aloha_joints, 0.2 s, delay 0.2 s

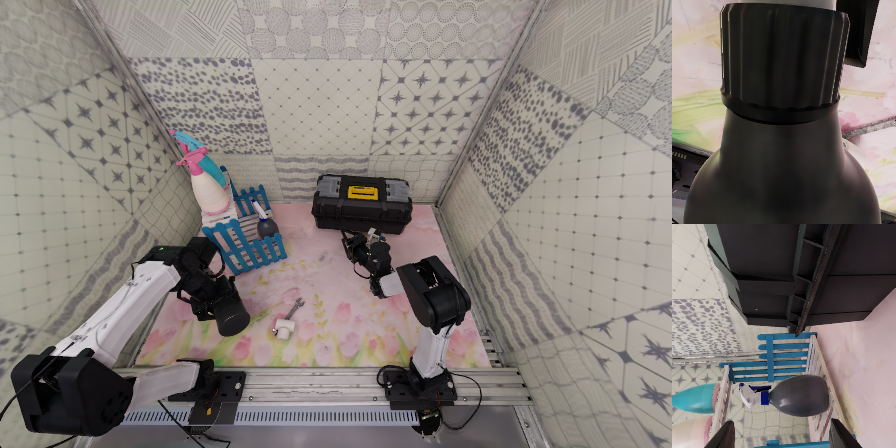R joints 20 110 40 66 -17 88, 442 -97 134, 80 59 -8, -6 -5 -100, 50. L joints -2 75 61 -82 14 -40, 178 256 138, -11 -25 -96, 62 -77 13, 66. Camera -47 -60 802, 64 -1 -77, 0 -100 0
[-0.043, 1.304, 1.071, -1.429, 0.241, -0.706, 0.71, 0.342, 1.924, 0.703, 1.144, -0.304, 1.537, 0.54]

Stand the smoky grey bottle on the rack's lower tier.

[0.344, 1.260, 1.046, -1.068, 0.174, -0.448, 0.26, 0.342, 1.924, 0.703, 1.144, -0.304, 1.537, 0.53]
